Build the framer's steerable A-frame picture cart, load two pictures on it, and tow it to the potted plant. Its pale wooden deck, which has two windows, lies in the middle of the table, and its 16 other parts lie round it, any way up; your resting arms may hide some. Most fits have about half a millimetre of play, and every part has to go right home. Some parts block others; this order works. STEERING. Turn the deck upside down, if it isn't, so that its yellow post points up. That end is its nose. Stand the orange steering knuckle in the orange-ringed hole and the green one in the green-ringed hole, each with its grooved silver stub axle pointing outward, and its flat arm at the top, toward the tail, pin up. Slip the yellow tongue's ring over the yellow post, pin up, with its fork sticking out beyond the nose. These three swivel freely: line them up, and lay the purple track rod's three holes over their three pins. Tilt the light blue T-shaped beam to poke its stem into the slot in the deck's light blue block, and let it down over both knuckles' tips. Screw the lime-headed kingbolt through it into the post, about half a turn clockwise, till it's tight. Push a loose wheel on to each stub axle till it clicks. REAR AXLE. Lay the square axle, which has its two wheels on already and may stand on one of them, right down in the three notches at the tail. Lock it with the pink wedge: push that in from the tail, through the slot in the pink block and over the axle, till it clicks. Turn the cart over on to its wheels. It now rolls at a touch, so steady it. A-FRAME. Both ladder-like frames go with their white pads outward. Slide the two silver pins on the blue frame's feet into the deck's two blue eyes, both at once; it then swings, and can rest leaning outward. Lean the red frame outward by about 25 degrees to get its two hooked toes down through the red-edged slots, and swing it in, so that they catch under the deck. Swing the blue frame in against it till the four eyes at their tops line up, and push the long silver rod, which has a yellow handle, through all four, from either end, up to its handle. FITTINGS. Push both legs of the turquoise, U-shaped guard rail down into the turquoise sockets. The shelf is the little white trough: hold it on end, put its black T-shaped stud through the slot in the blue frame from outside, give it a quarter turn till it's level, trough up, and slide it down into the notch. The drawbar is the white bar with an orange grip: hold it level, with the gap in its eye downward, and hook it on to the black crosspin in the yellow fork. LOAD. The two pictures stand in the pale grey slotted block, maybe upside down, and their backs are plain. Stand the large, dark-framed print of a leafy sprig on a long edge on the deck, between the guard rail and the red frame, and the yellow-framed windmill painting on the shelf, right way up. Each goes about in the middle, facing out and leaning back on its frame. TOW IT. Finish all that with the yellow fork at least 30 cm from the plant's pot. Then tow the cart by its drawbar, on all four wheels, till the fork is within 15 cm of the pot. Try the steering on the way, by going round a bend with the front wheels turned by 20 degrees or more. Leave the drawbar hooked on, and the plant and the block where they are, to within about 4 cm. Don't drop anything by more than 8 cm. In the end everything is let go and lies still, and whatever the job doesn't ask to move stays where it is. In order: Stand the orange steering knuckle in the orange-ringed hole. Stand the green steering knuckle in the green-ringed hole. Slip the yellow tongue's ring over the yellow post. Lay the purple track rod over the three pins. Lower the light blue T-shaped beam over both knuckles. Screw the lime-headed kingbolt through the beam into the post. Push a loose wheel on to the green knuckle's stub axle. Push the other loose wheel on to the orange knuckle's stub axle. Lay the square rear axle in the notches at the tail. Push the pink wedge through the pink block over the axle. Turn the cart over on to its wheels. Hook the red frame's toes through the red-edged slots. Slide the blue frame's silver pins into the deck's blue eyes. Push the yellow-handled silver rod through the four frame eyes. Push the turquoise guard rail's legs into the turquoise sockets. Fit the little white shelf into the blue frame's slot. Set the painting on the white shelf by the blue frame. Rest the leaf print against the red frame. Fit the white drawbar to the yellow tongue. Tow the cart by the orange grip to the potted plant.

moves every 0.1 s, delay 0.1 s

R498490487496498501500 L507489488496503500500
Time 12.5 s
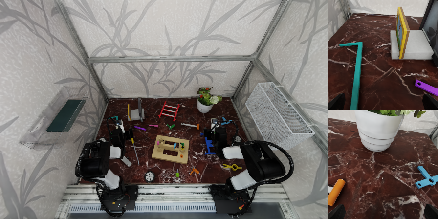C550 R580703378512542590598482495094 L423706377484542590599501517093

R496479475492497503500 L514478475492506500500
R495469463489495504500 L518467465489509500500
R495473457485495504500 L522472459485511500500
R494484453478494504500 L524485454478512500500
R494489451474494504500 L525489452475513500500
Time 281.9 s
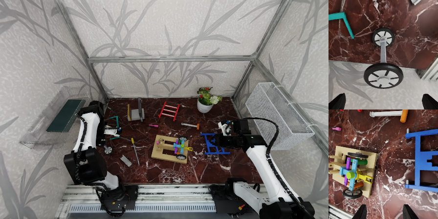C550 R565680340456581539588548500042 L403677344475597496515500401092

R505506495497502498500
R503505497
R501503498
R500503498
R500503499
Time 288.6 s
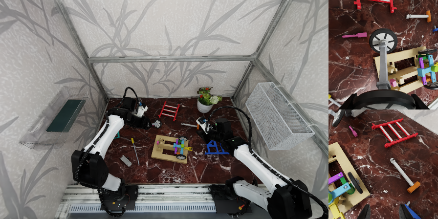C550 R546681361451558565569480569033 L474675364553581526584454473063

R469488546549482483500 L580485538476483459490
R467487545550482484500 L581482538475486460490
R467489544551484484500 L580483537471490462490
R467489544552486485500 L579486534468493464490
R476483530541490491500 L556486526478496473490
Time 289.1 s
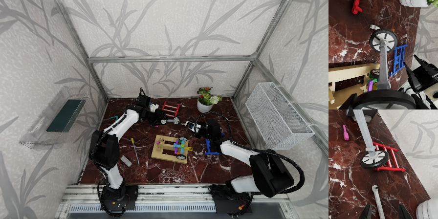C550 R536688374445539574544438565032 L500678374576563513563423510063

R485475517529495496500 L534484516489498482490
R491468507520498501500 L516480509497499489490
R493475504513499502500 L511481509502500492490
R494484502507499502500 L508483510504501494490
R496490501504500502500 L507485509505501494490
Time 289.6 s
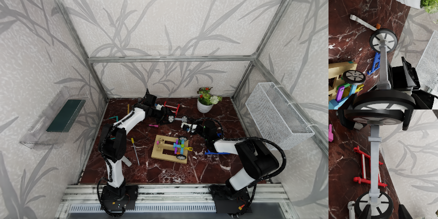C550 R532685380442522578535420549032 L509678377585553506550418528063

R497493501 L506488508505501495490
R498496501 L504495505503501497490
R500498501 L502500503
L501502502
L500504501
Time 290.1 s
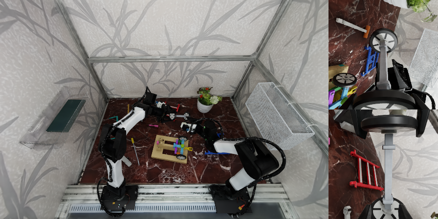C550 R531683380441519578535419546032 L511673379587548507545414523063

L499504500
L499502500
hold
hold
hold
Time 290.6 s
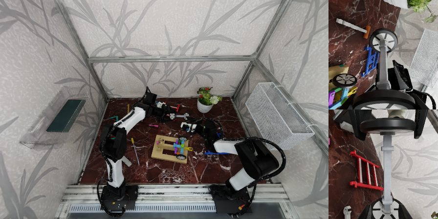C550 R531683380441519578536419546032 L511674379587548507546414523063

R497500506499499499500
R494500512497498498500
R491500515497498498500
R491506514496498497500
R493515509495498497500
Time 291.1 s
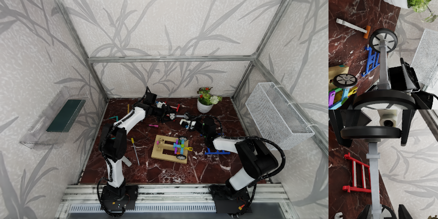C550 R529679385441517579536419545032 L511674379587548507546414523063

R495517505495498497500
R494514504496498497500
R493511505497498498500
R493509507498499498500
R494510506498499498494
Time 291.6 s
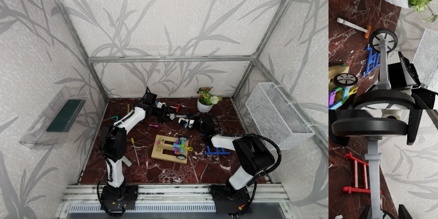C550 R527682387441521578535420548032 L511674379587549507546414523063

R495510506498499498494
R496509504
R497508503
R498507502
R498507502
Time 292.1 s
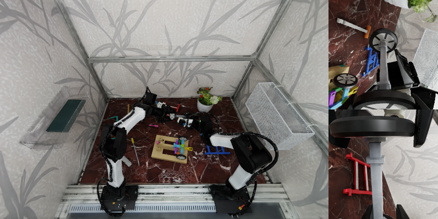C550 R526682388440521577535420549026 L511674379587549507546414523063

R498507502
R499507501
R500505500
R500503500
hold
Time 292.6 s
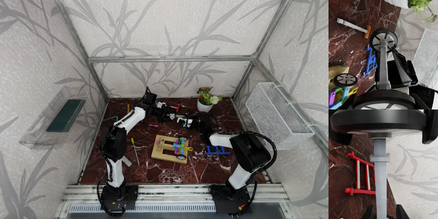C550 R526684388440523577534420550026 L511674379587549507546414523063

hold
hold
hold
R500499500500500500491
R500499500500500500491
R500499500500500500485
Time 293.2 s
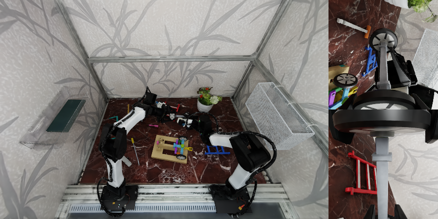C550 R526684388440523577533420550020 L511674379587549507546414523063

R500499500500500500487
R500498500501500501490
R500498500501500501492
R501498500501500501495
R501498500501500501495
hold
hold
R501498500
R500498500
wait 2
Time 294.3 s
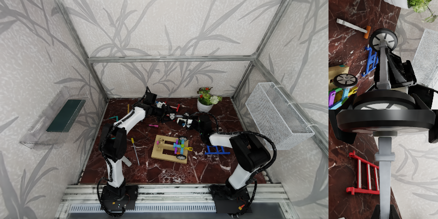C550 R526685388440524576533420551010 L511674379587548507546414523063

hold
hold
hold
hold
hold
hold
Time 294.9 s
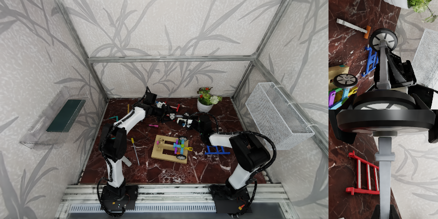C550 R526685388440523577533420550010 L511674379587548507546414523063

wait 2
L499500500
L499500501500500500514
L500500500500500500514
L500500500500500500511
R501503500
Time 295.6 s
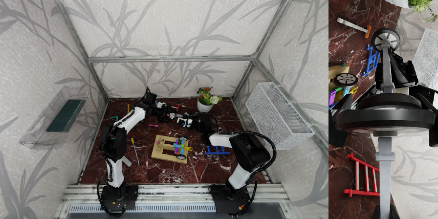C550 R526683388440521577534420549010 L511674379587549507546414524076

R501504500
R501504500
R500504499
R500504499
R501503500 L492495500
R501502500 L483491500
L475486498
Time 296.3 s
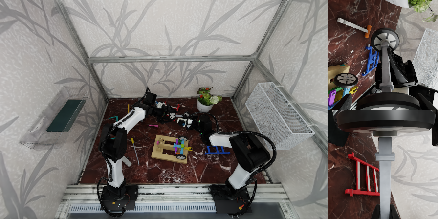C550 R526684388440522576534420550010 L511674379587549506546415524076

L470480497
R501498502 L454479492507499509500
R502496502 L438479486512497518500
R494488494488504505492 L425481483518495528500
R486481486475505510492 L417485481521494534500
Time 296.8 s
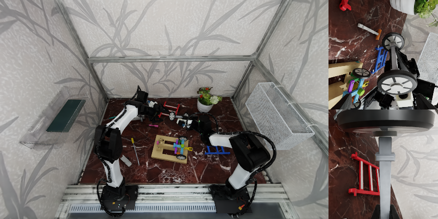C550 R526686387440526575533422553009 L492671378580558514555419521077

R480476479465507514492 L413495480521494539500
R476478474459509516492 L410506479519493542500
R478496470453512514492 L408513479518492544500
R481513468448514511492 L407512481518492544500
R482520466446517508492 L406507483519492544500
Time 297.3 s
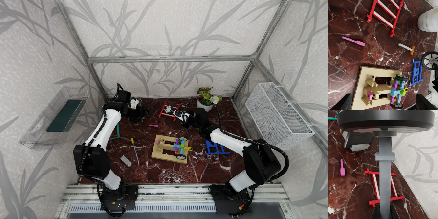C550 R515673380439543567551457574009 L460669372545580539585448509077

R483518464447520506492 L405502485520492544500
R482518464449523504492 L405499487521492544500
R483526463449525501492 L406496490522492545500
R484534461450529497492 L433494496517495533500
R486536460451531494492 L461491502512497522500
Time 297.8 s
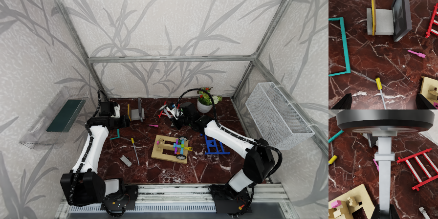C550 R505670371445566551569501572009 L431671365505582558598486511077

R486535459455534491492 L482490507508500512500
R487534459458536489492 L490494505505499508500
R489537458462539485492 L493497502503499505500
R490540457465541482492 L494498500502498504500
R491544457470543478492 L495498500502498503500
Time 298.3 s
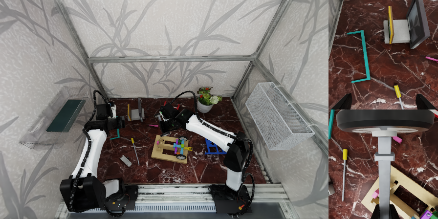C550 R490679358467590528592525529009 L424669366494578563599499510077

R493548456474544475492 L498497499
R501550462480538475492 L499497500
R509551468486532477492 L500498500
R518544479491521481492
R520535488495513486492
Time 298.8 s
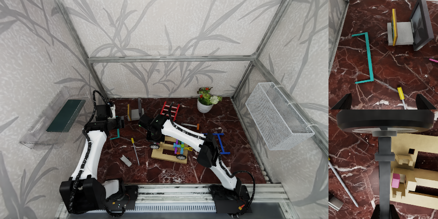C550 R481694347491599515599511489009 L423668366492576564599501512077

R517522494498507490492
R515516496498503491492
R511508497499502493492
R510507497499501494492
R510507497499500494492
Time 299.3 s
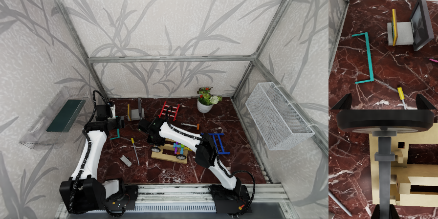C550 R484699346497599512598505479009 L423668366492576564599501512077

R510507497499500494492
R510507497499499494492
R509507496499499494492
R508506496499499495492
R505506497499499496492
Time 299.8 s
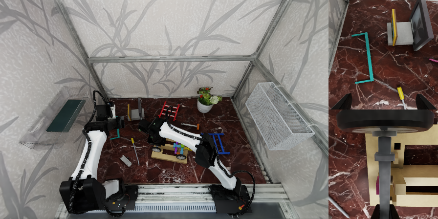C550 R486700346500599513598502479009 L423668366492576564599501512077

R503505497
R500503498
R499501498
hold
hold
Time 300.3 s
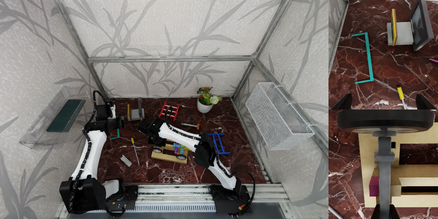C550 R486701345503599512598500480009 L423668366492576564599501512077

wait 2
R500501501498500501492
R500502500496501502492
R500502500494500502492
R499503499492500502492
R499502498493500502492
R498499500495500503492
R499495501497500503492
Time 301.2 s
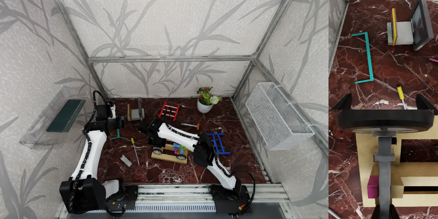C550 R486703344503600507598498480009 L423668366492576564599500512077

R498495501497501503492
R499496502497501503492
R498497502496501503492
R499500502496501503492
R498501501496500503492
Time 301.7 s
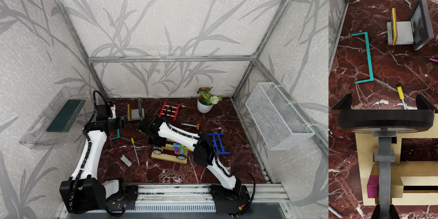C550 R486703344502600504598499480009 L423669366492576564599500512077

R498501501496500502492
R498501501497500502492
hold
hold
R499498501
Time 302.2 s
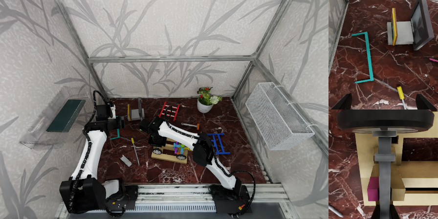C550 R486704344501600502598499480009 L423669366492576564599500512077

hold
hold
hold
hold
hold
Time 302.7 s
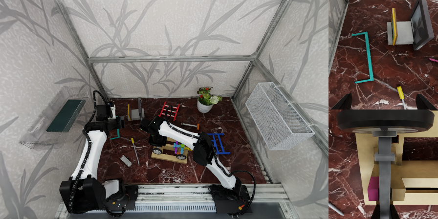C550 R486703344500600501598500480009 L423669366492576564599500512077

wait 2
R500501501
R500503502
R501504502
R501505502500500500492
R500506499
R499506497
R500507497
R500506497502500499492
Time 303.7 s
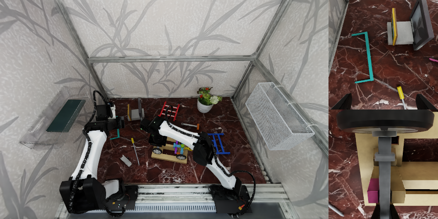C550 R486704344500600501598500480009 L423669366492576564599500512077

R500504498
R500502499
hold
hold
R501500500501500500492
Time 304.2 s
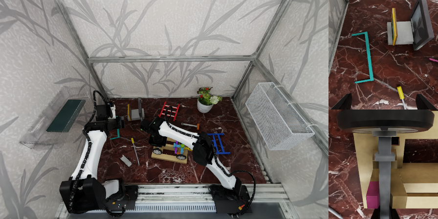C550 R486705345500600501598500480009 L423669366492576564599500512077

R500499500500500500492
R500498500499500500514
R500498500499500500511
R500498500499500500509
hold
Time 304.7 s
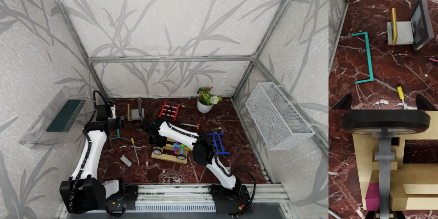C550 R486706345501600501598500480020 L423669366492576564599500512077

hold
hold
R501501500
R501500500
hold
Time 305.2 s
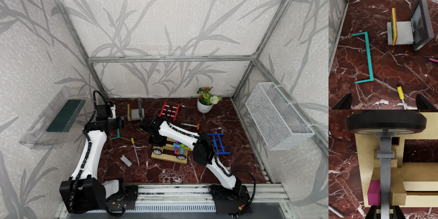C550 R486704345500600501598500480020 L423669366492576564599500512077

R500502499
R500504498
R500505498
R500505499
R500505499
R500505499
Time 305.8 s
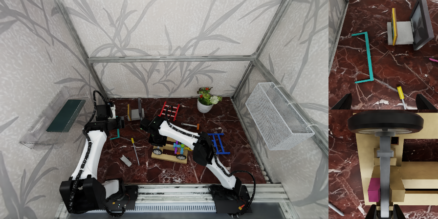C550 R486704345500600501598500480020 L423669366492576564599500512077

R500504499
R500502500
R500502500
hold
hold
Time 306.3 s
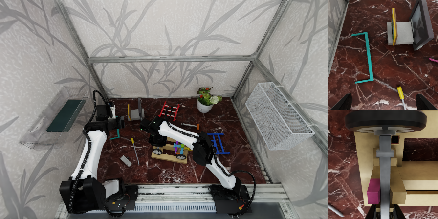C550 R486704344501600500598499480020 L423669366492576564599500512077

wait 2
R500497500
R501493500
R501493500500500500493
R501492500500500500493
R500494500500500500488
R500495500500500500489
R500497500500500500492
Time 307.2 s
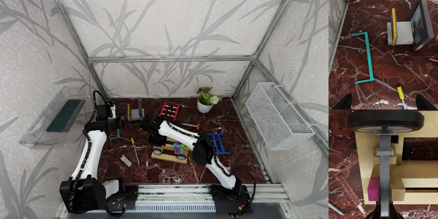C550 R486703344500600500598500480000 L423669366492576564599500512077

R500498500
R500497500
R500497500
R500498500
hold
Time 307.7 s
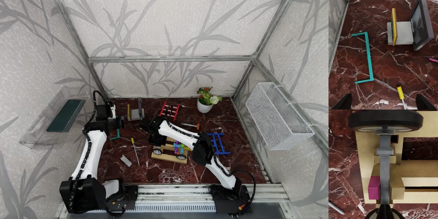C550 R486703344501600500598499480000 L423669366492576564599500512077

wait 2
R500501501
R500503500
R500505500
R500506500
R500508501
R499507501
R499509500
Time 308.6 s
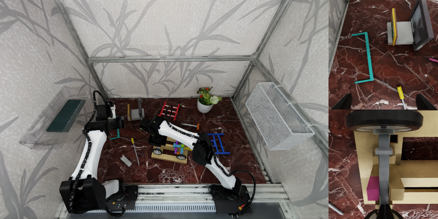C550 R486703344501600500598499480000 L423669366492576564599500512077

R499511501
R499512501
R499513501
R500500500
hold
hold
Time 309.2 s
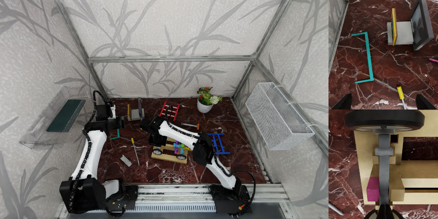C550 R486704344500600500598500480000 L423669366492576564599500512077

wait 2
R500502501
R500503501
R499503501
R498504501
R496503500
R495503500
R498503499
R502503499
R504503499
R506503499
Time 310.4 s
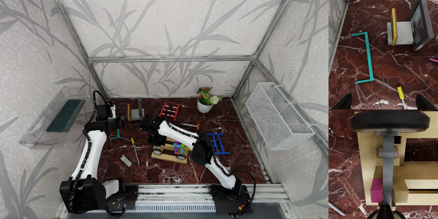C550 R485704345500600500598500480000 L423669366492576564599500512077

R507502499
R507501499
R502495502
R500495502
R500495501
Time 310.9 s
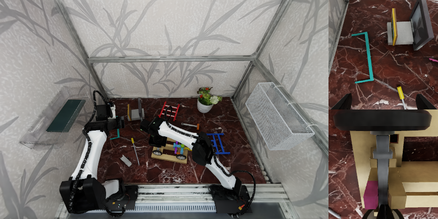C550 R486706344501600499598498480000 L423669366492576564599500512077

R500495502
R500495502
R500495501
R500495502
R500495501
R500495501
R500495501
R500496501
R500496501
R500496501
R500496501
R500496501
R500496501
R500498501
hold
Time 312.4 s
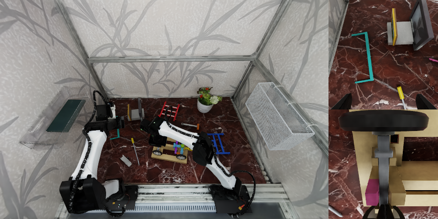C550 R486705344501600500598499480000 L423669366492576564599500512077

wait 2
R500491500500500500514
R500482500500500500509
R507472499500500502507
R516470498499500502500
R533479495497500503500
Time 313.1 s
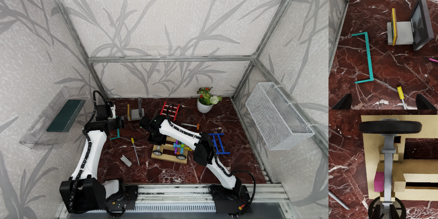C550 R486699345498600502598503480010 L423669366492576564599500512077

R542485494497500506500
R547489494498499511500 L524509504497488496500
R542490497501499516500 L548518508493475492500
R543490499504497519500 L561522516491468490493
R546490500506496520500 L550522518491462490493
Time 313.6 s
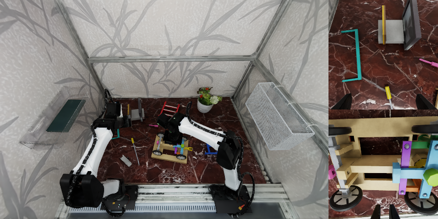C550 R509692341492600500597507478010 L437671369493579560599497517075

R551490501509496521500 L537518521492459492490
R553488501511495521500 L533515521493460494494
R555488501514494519500 L535515522493462495490
R555487502517492517500 L536519519492465495493
R556488501519491514500 L532523517490466496487
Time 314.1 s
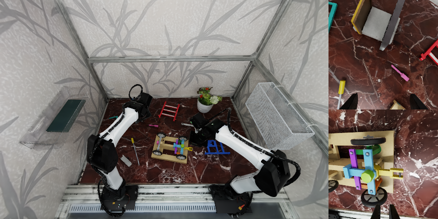C550 R539687339473595513593530478010 L461677382483586547584488552060

R556488500520491511500 L530526514489467497491
R553489500520490508500 L528534511490466495491
R550490499520489506500 L528541508491465493495
R527495499513488504500 L522553500492464489494
R504499498506487503500 L519562495493463486500
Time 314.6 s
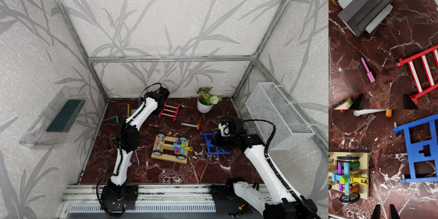C550 R570682339466585541589543485010 L482688397480591535554480582044

R487501499502486504500 L505572481484464492500
R487502500500491504500 L498578475476465498500
R489502501499494504500 L495561477478475501500
R490502501498495504500 L490537475482485503500
R492502501498496504500 L487510476488492503500
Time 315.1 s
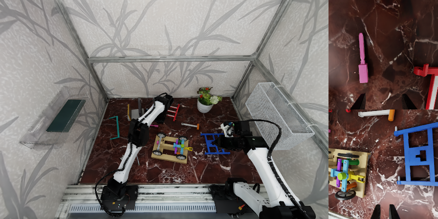C550 R568682338462584539590543494010 L487711395480597515523490597042

R495500502500498503500 L489497483493495503500
R497498501 L489497487494497503500
R499498502 L490497487494497503500
L491497489495498503500
L492499492496499502500
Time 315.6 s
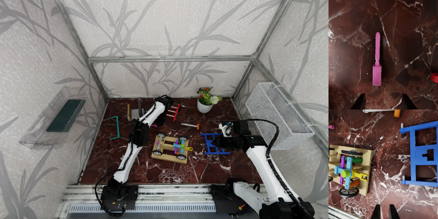C550 R566682338458583537589546497010 L485712391478597508518496598042

L494500495
L496500498
L498500499
hold
hold
